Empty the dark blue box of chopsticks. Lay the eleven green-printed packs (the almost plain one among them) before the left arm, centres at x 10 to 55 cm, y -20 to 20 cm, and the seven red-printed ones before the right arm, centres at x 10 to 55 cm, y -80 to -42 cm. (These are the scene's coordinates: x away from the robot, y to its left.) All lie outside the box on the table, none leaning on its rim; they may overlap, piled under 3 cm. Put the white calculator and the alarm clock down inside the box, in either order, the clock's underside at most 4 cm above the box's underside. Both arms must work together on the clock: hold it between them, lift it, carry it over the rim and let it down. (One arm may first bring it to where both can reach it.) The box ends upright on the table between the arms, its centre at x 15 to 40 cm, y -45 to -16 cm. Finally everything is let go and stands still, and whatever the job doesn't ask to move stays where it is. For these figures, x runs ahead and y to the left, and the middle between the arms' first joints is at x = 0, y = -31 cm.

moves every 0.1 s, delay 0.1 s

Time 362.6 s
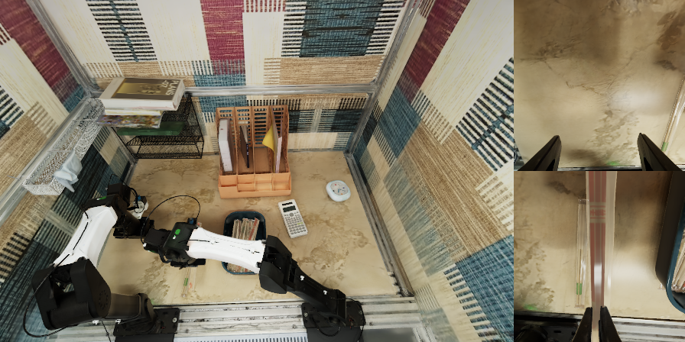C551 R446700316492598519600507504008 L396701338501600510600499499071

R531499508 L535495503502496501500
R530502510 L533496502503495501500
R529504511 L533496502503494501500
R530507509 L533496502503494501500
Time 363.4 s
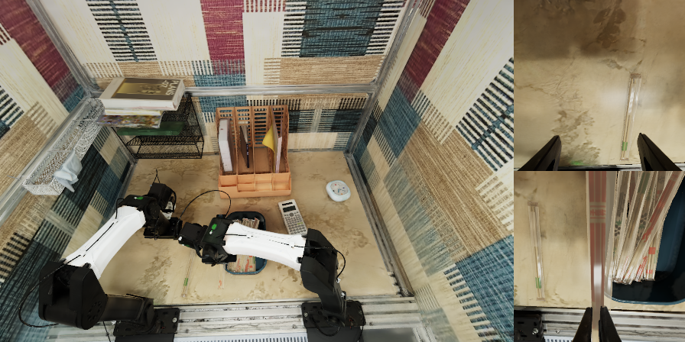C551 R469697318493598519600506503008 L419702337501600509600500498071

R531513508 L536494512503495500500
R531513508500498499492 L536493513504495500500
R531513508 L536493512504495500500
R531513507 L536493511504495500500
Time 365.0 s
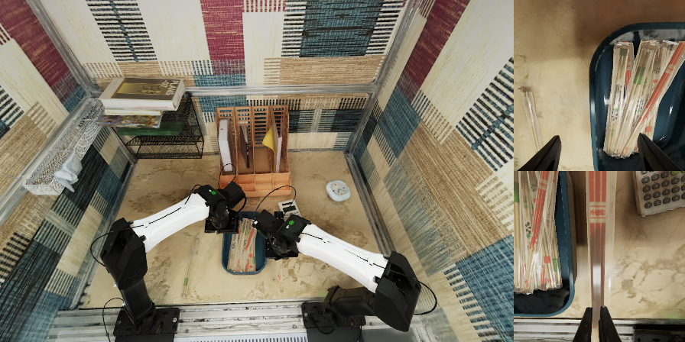C551 R516701323495598518600505501008 L468703343502600509600498500070

R534514503499496497492 L534497503501497502500
R535515503498496497492 L534497503501498502500
R535515502498495497492 L533497503500498502500
R535514502497495497492 L521497502500498502500
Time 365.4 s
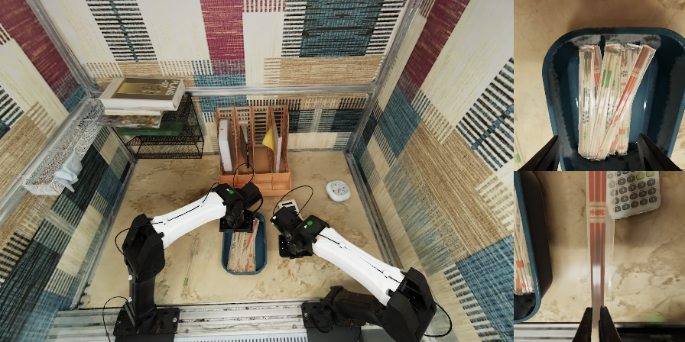C551 R529703325496598519600504500008 L482703344502600509600498500070

R535514501497494497492 L508497500500497502500
R535514501496494497492 L498498498500497503500
R535515499496494497492 L497497499501498502500
R535515499496493498492 L498497501
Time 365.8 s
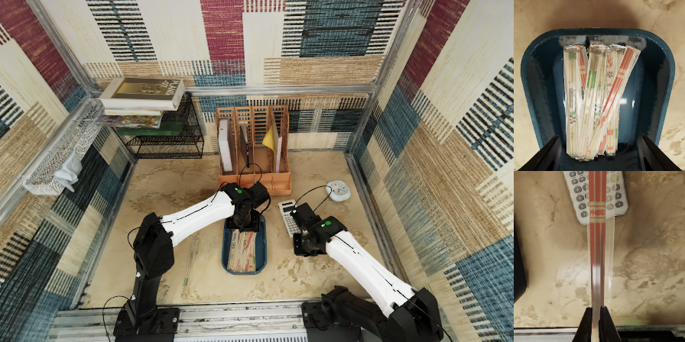C551 R541704326498598520600503499008 L485704344501600509600499501070

R534515499496493498492 L499496501
R534515499496493498492 L499497501
R533515499496492498492 L500497500
R533515499496492499492 L501497501
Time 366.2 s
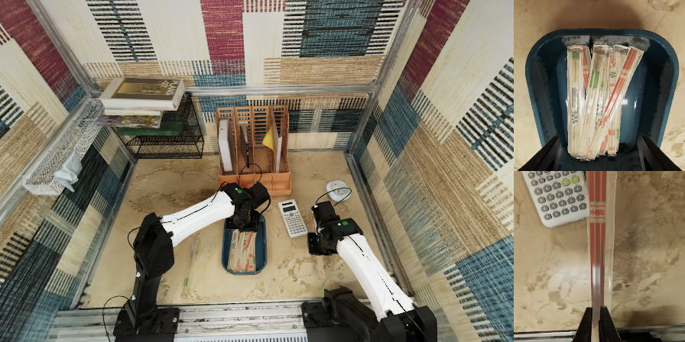C551 R552705327500598519600501498008 L484703344500600509600500502070

R532514501497492499492 L501498501
R531517502497492500492 L501498501
R529521503497492500492
R526529504497492501492
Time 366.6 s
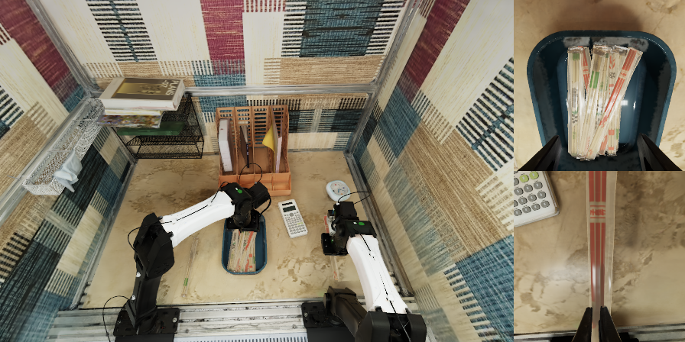C551 R564706327502598518600499498008 L484703344500599510600500502070

R522534504498492501492
R515538505499493501492
R508536506500494501492
R504532507501495501492
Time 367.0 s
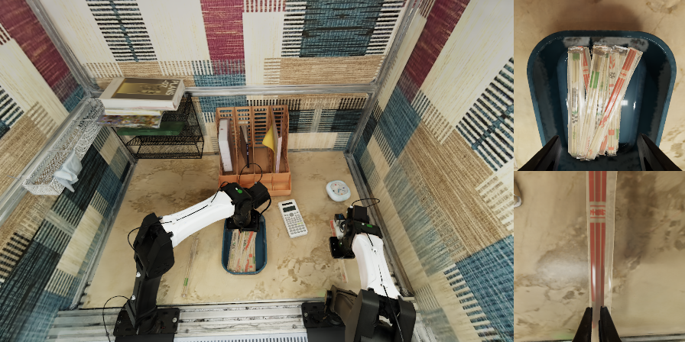C551 R571714326502599514600498500008 L484703344500599510600500502070

R503523507502496502492
R502521506502497502492
R501521505
R499522502
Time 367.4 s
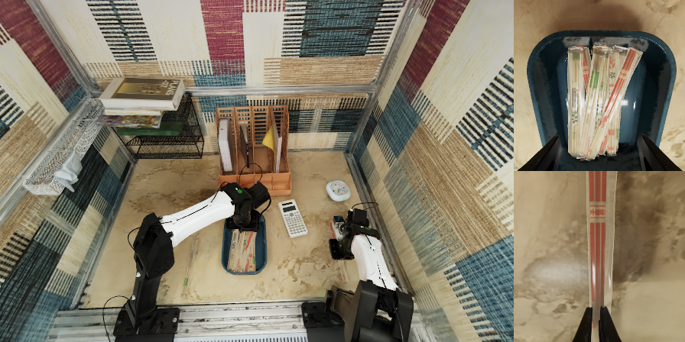C551 R572719327502599517600498503008 L484703344500599510600500502070

R499522501
R499520501
R499520500
R498520499
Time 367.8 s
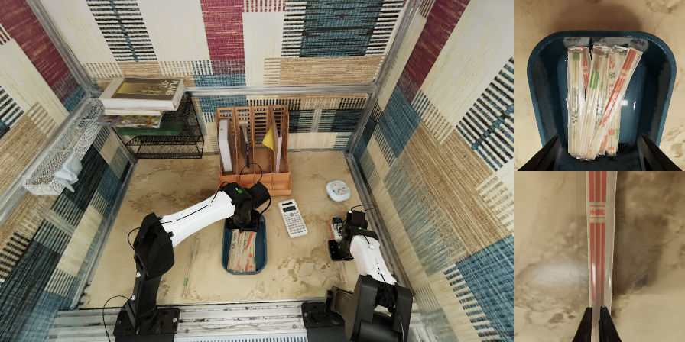C551 R572723328501599517600498504008 L484703344500599510600500502070

R498518499
R498515499
R498513499
R498512498
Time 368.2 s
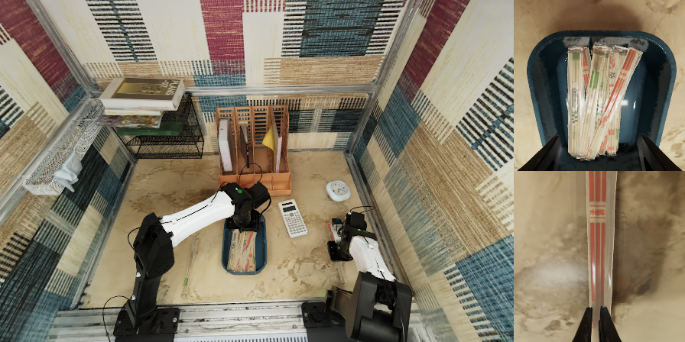C551 R572724328502598517600498504008 L484703344500599510600500502070

R498512497498500502492
R498512497497500502492
R498510497498500502492
R499505499
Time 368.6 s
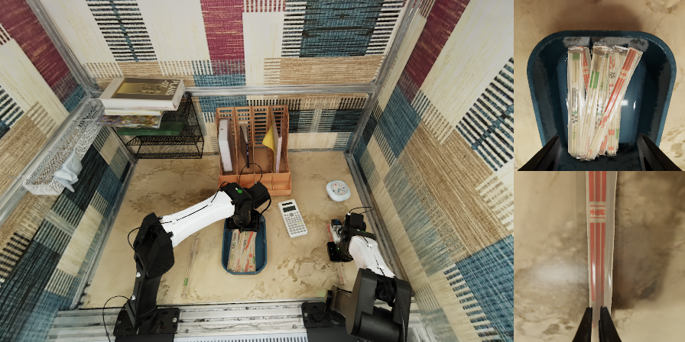C551 R572727328501599516600499504008 L484703344500599510600500502070

hold
hold
hold
hold
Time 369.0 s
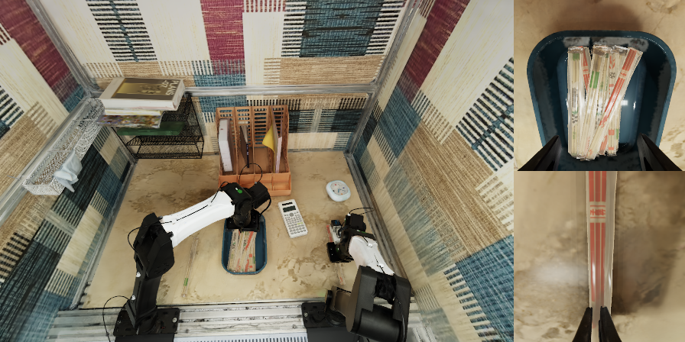C551 R572727328500599516600500504008 L484703344500599510600500502070

hold
R500500499499500500514 L490504498502503500460
R500500499499500500510 L480508496504506500460
R500500499499500500507 L472514494505508500460
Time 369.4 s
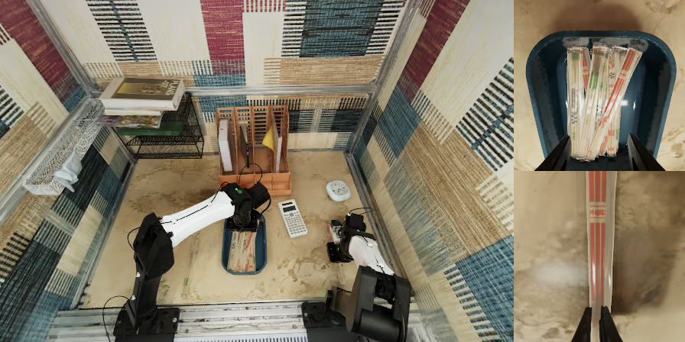C551 R572727328500599516600500504014 L484704344500599510600500501042

L472513496508509499475
R500485499 L483514503508507497484
R500470499 L491517507507504498500
R500457501 L497519509505502498500
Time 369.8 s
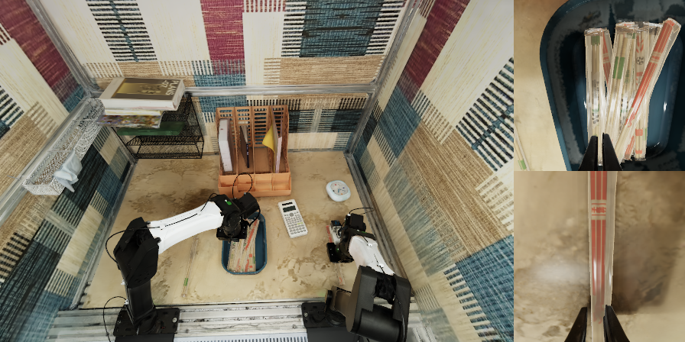C551 R572726327499599515600500504017 L475710339499599512600502493004

R499449503 L498522508504501498500
R496450498 L497524506503500499500
R494454494 L496526505
R485460496496500501500 L497520504
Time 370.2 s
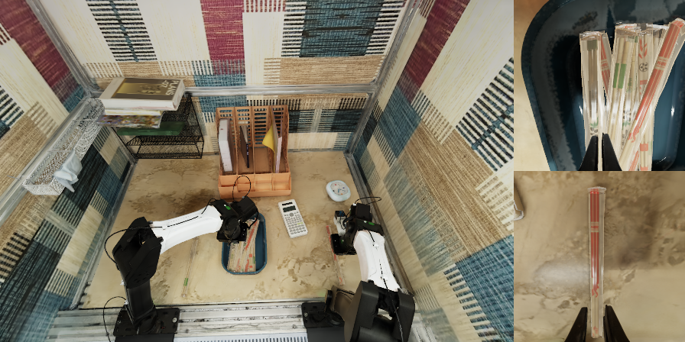C551 R572712330500598518600499504017 L476715340501599515600500492003

R477466499496501501500 L497515504
R479477499497501500500 L496511503
R482486500497504500500 L494511502
R484493501497505499500 L493511501499500503500
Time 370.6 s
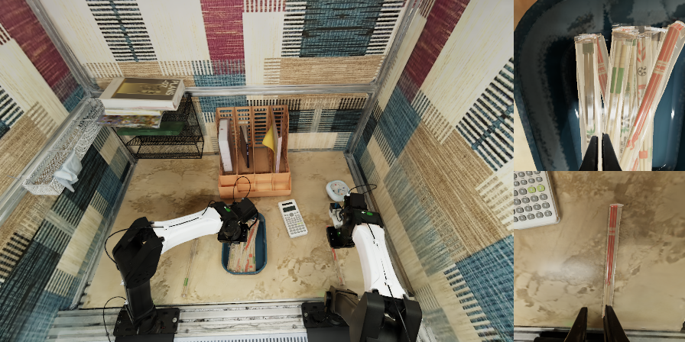C551 R566702331498599517600501508017 L477716341503599517600498492003

R483493505498505499500 L492511500499500503500
R490493505499505498500 L493511500499500503500
R493493506500505498500 L495508499
R494494506501504498500 L498503500
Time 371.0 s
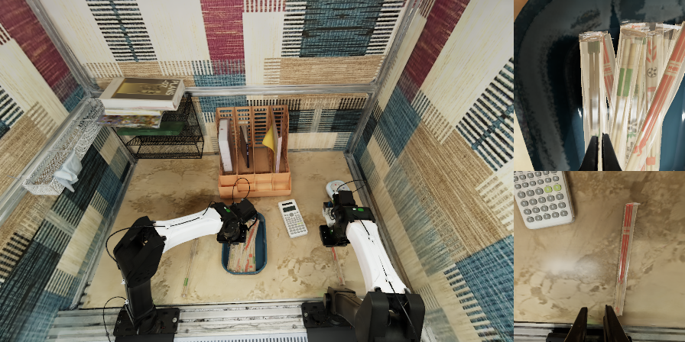C551 R560702332497599514600502507017 L475719341501599516600500492003

R493495506501503498500
R493495507501503498500
R494494508501503498500
R494494509502503498500
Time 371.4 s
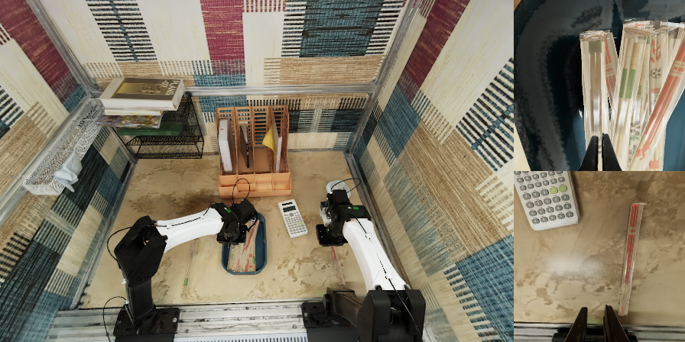C551 R557702332497599512600502506017 L475719341501599516600501492003

R494494508502503498500
R497494507502503498500
R499493507502503498500
R501493507502503498500
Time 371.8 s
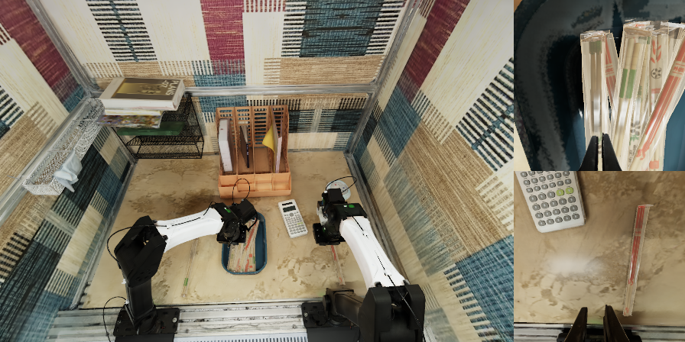C551 R555702333498599512600502506017 L475719341501599516600501492003

R501494506502502498500
R501494505502501498500
R501495504502501498500
R501495504
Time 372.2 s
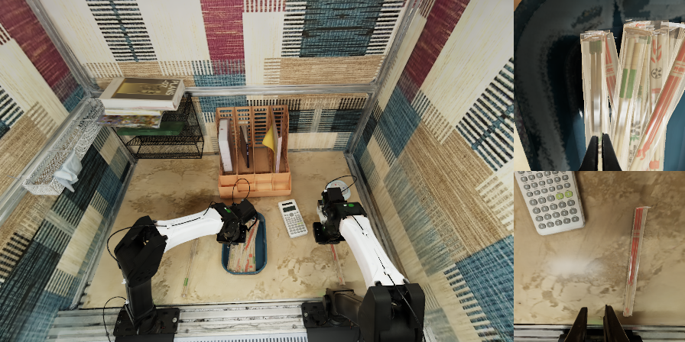C551 R555701334498599513600501504017 L475719341501599516600501492003

R501497502
R501498501
hold
hold
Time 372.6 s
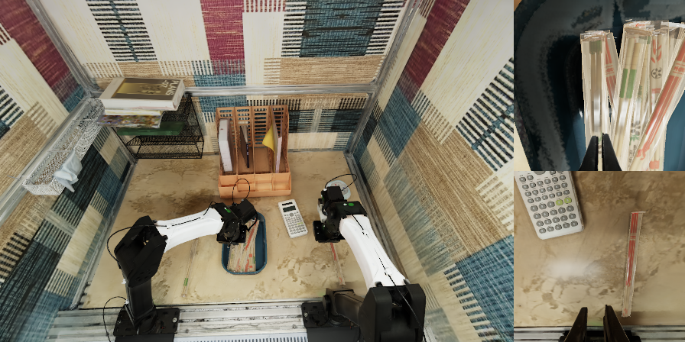C551 R556700335500599514600500503017 L475719341501599516600501492003

hold
L499500503
L497501506
L497501506
L499501503
hold
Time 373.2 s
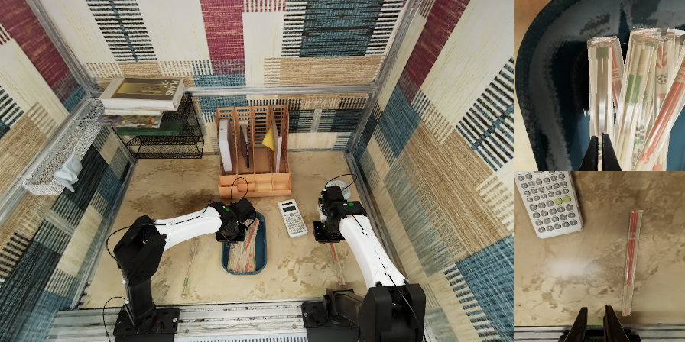C551 R556700334500599513600500503017 L473719343501599516600501493003

L502504500
L502507499
L502510499
L502511499
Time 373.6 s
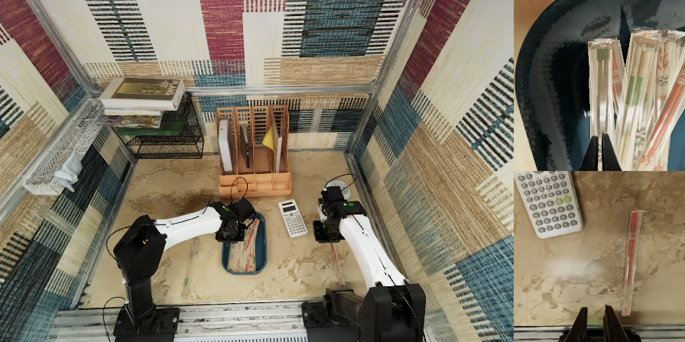C551 R556700334500599513600500503017 L473720343501599516600500493003

L502508500
L502507500
L502506500
L501506499
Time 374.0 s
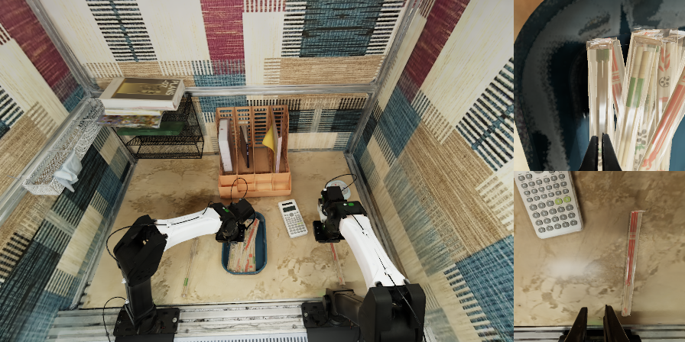C551 R556700334500599513600500503017 L474721343502599517600500492003

L501506499
L501506499
L501506499
L501503499
hold
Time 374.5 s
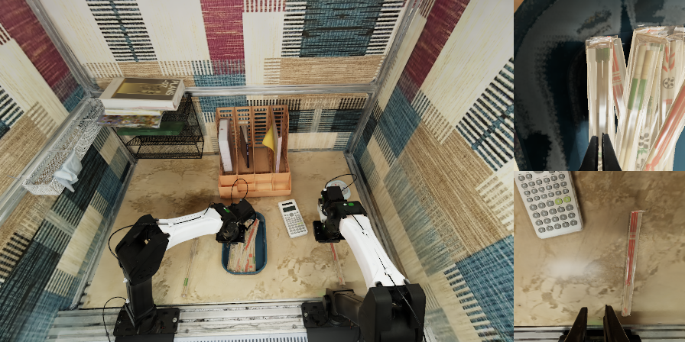C551 R556700334500599513600500503017 L473722343501599516600501492003

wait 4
L501502500
L501503500
L501503500
L501503500
L501503500
L501503500
L500503500
L500503500
L501503500
L501503499
L501499499
L500496500
L500496500
L500496500
L501496500500500500515
L501496500500500500515
L502496500500500499509
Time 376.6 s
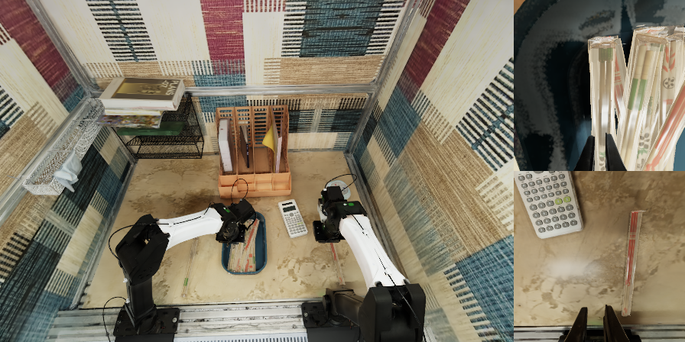C551 R556700334500599513600500503017 L473722343501599516600501492017

L501497501
L501497501
L501496501
L501497500
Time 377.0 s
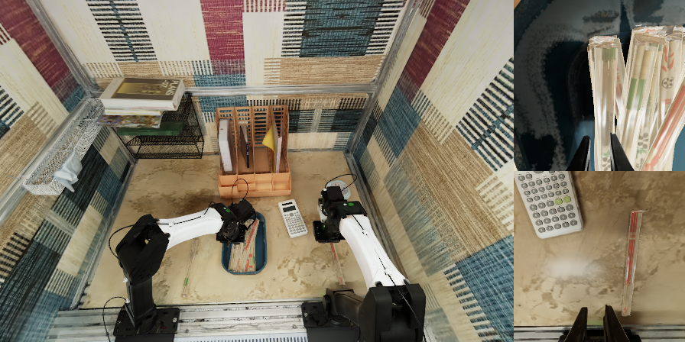C551 R556700334500599513600500503017 L474722343501599516600500492017

L501497500
L500501500
L500504500
L500505500
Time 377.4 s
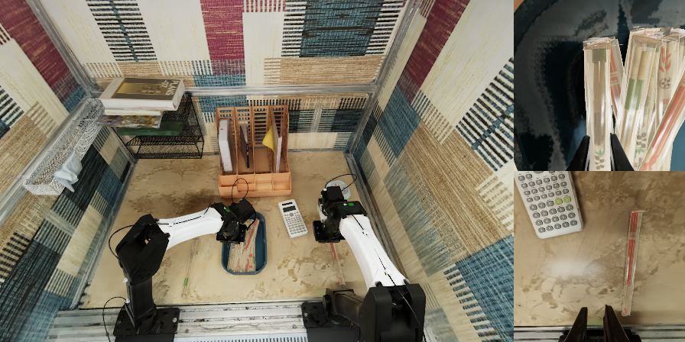C551 R556700334500599513600500503017 L474722343501599516600500492017

L500505500
L499505500
L499505499
L499505499
L499505499
L498505499
L498504498
L498502499
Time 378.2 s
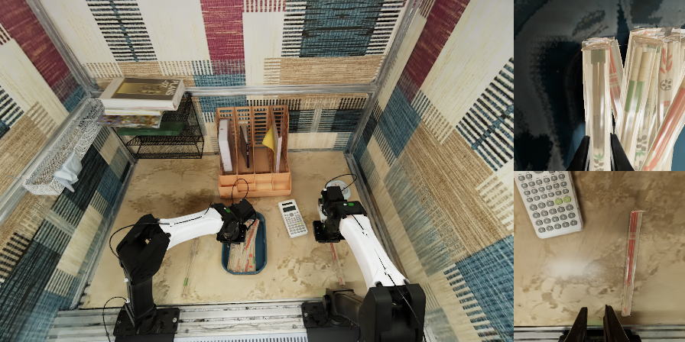C551 R556700334500599513600500503017 L474723343501599516600500492017

hold
hold
hold
R488501501500500500540 L500500500500500500482
R477501503500500500540 L500500500500500500482
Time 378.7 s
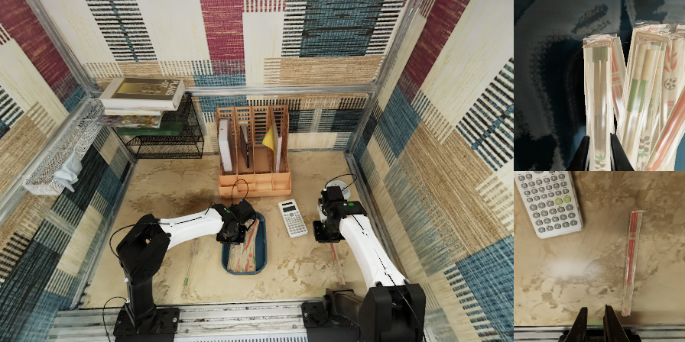C551 R555700334500599513600500504036 L474723343501599516600500492009

R471501504500501500533 L500485500500500500492
R475501505500504500513 L500470500500500500492
R479501506501505499507 L501455501501500500492
R488500506501505499500 L501457501
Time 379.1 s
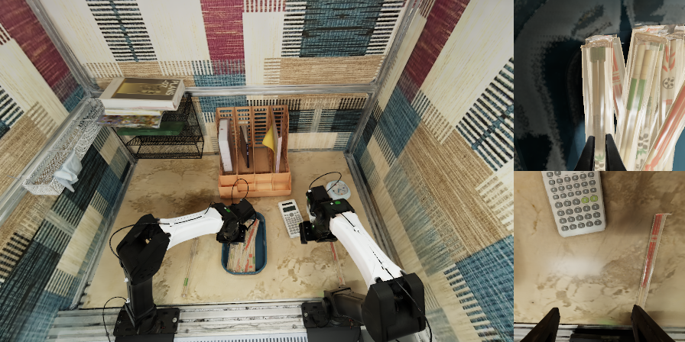C551 R546701334499599512600500508069 L474721343500599515600501492009

R485500506502505499500 L496452500
R482500507502505499500 L489448499
R479500507502504500500 L488447499
R476501508501504500500 L481453499
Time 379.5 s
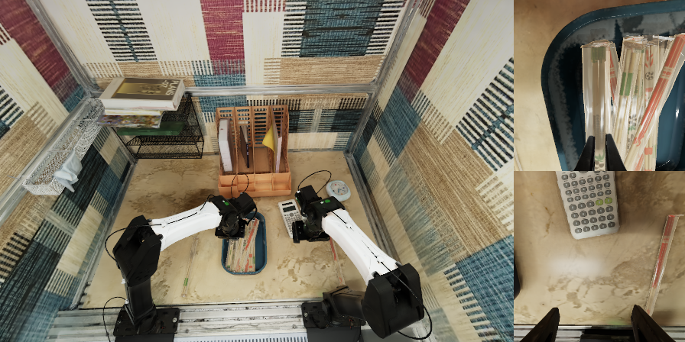C551 R540701335499599511600500507069 L474712343500599515600501492009

R473501509501505500500 L471462499
R468501509501504499500 L462472498
R466501509502505499500 L458479496
R467501509502505499500 L459486494
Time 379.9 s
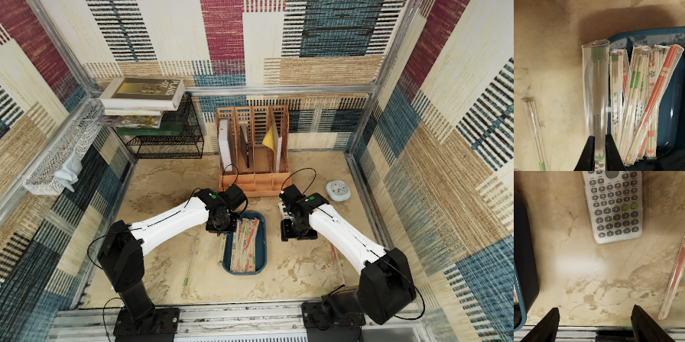C551 R530701336500600510600500508069 L466703344501599517600500493009

R468501509502505500500 L461489495500500499492
R468501509501505500500 L463493496501498499492
R467502509501505500500 L465496497501497498492
R467502508501505499500 L468501498502496498492
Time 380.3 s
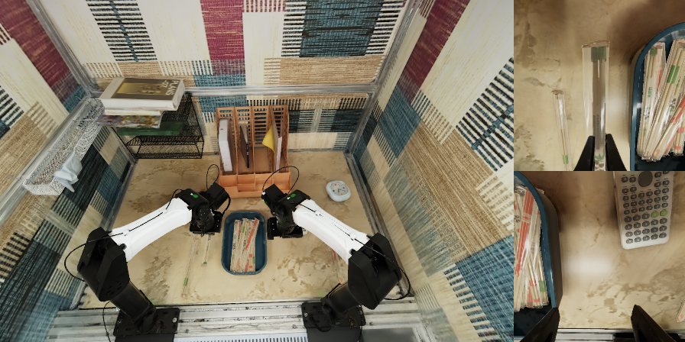C551 R518702338500600509600500507069 L452703342498599514600502496009

R467503507501505499500 L470503500503496497492
R468502507501505499500 L472507502504496497492
R469502507501505499500 L474509503505496497492
R469503506500504498500 L477512505505498496492
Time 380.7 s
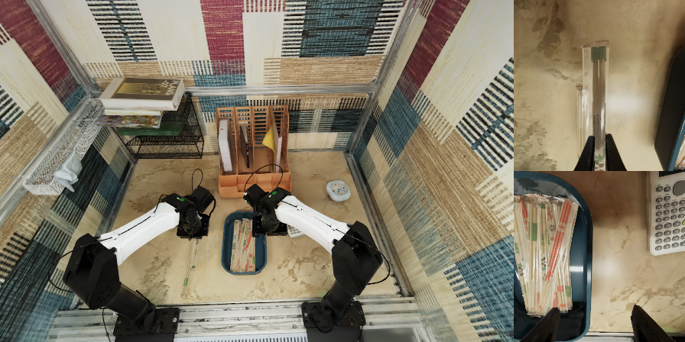C551 R504702341499599510600501506069 L439708340496599512600504503009

R470504505500504498500 L480514506505499496492
R470504504499504497500 L482516507505501496492
R472504503499504497500 L485518507506502496492
R483503502499503497500 L492508508506502497492
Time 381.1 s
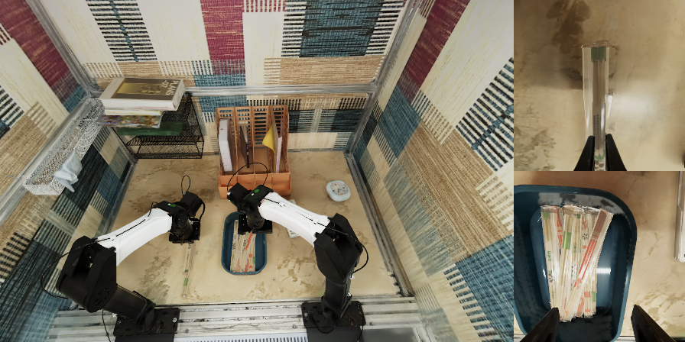C551 R494702342498599510600502505069 L432716339496599510600503505009

R486504501499503497500 L495507509507502497492
R488504501499503496500 L496505511507502496492
R485504502499502497500 L493509508506501497492
R490505500500502497500 L495504507505501497492
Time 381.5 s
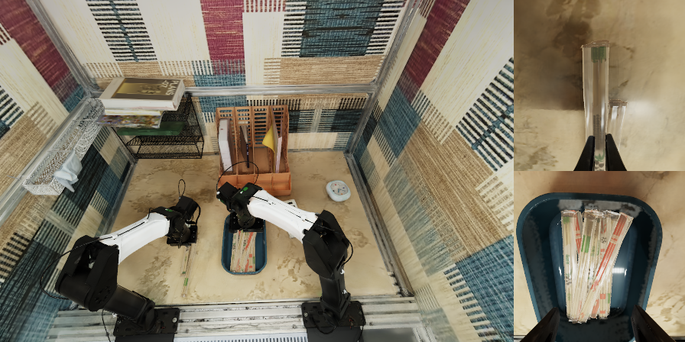C551 R486702343498600509600502504069 L429722340497599512600502504009

R499505499500502496500 L498503508505501498492
R504504498499502496500 L499502508505501498492
R505504500500502496500 L497504507504500498492
R504505500500502497500 L496504505503500498492
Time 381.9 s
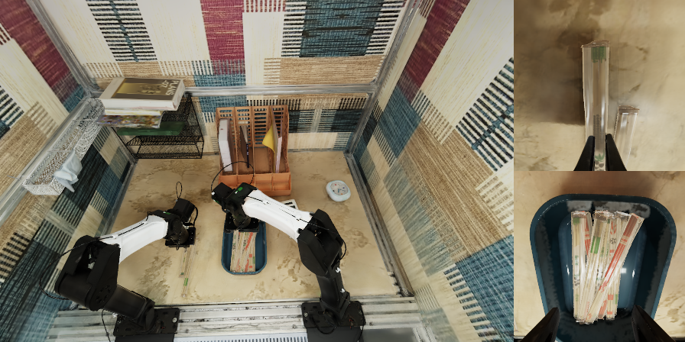C551 R484702343498600509600502503069 L427724340498599514600502504009

R504505500500501497500 L496504505503500498492
R504505500500501497500 L497505504
R503504499 L497506504
R502502499 L499503504
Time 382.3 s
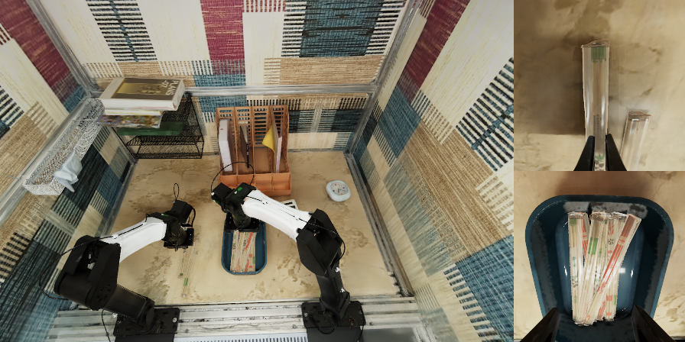C551 R484703344500600509600500502069 L425727340498599515600501504009

R502501499 L500501504
L501499504
L501498503
L501498503
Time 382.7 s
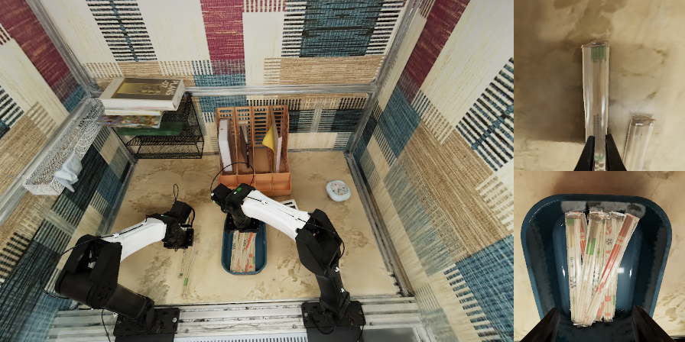C551 R485703344501600510600499502069 L425728340499599516600501504009

L500498502
L500498502
L500498502
L501499501
L501499501
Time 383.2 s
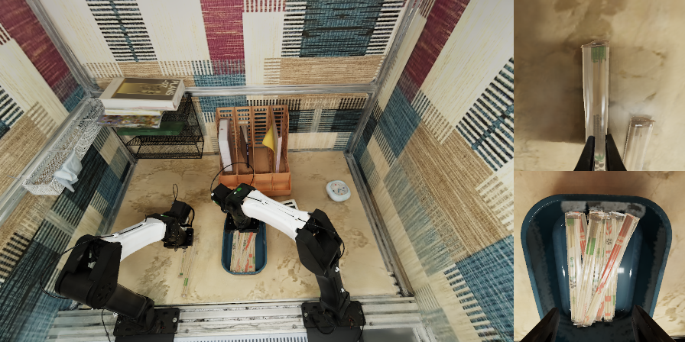C551 R485703343501600509600499502069 L425728341499599516600500504009

hold
hold
hold
hold
R501503495501507500460 L500499500500500500514
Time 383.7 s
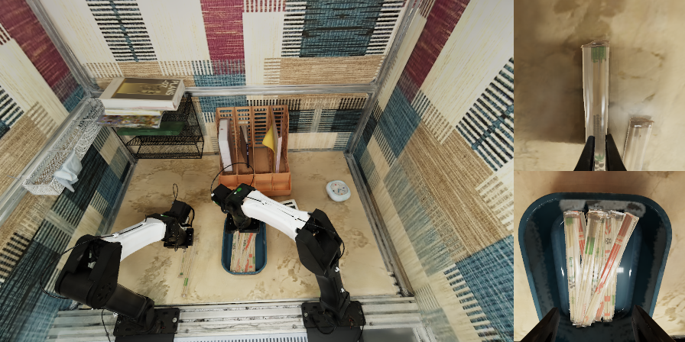C551 R485704343501600509600498502069 L425727341499599516600500504009

R502506490503514500460 L500499500500500500510
R502508487505520500468 L500499500500500500507
R499504488508523502488
R496499494509521504494 L500484500
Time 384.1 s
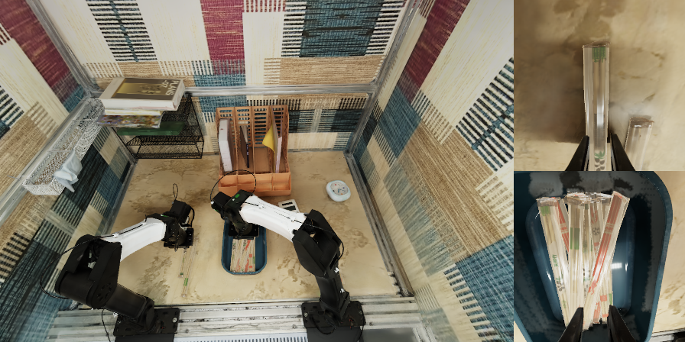C551 R488710338509599508599492489019 L425727341499599516600500504018

R496498498509519505500 L500469500
R496498501508516505500 L500458502
R497504501507511505500 L502451503
R496507502506507505500 L502452498
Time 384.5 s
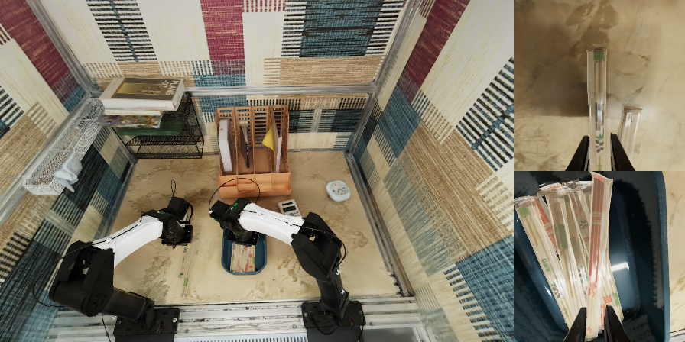C551 R488713336510599511597493475019 L425719342500598518600499504018

R495509503505504505500 L501456493497500501500
R492509505505502505500 L505464489495500502500
R492509505505502505500 L509471488495500502500
R492510505504501504500 L512478487495500501500
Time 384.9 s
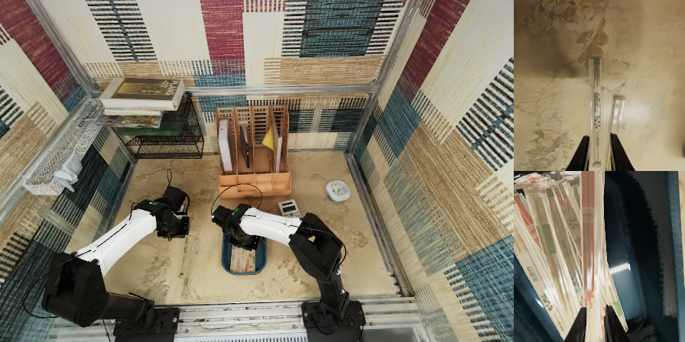C551 R489718335509599512596495471019 L426706343501598519600499503018

R493508504504501503500 L509483489496499501500
R493504504503501503500 L508487491497498501500
R494502504503501502500 L508490493
R495501503 L509491495499499501500
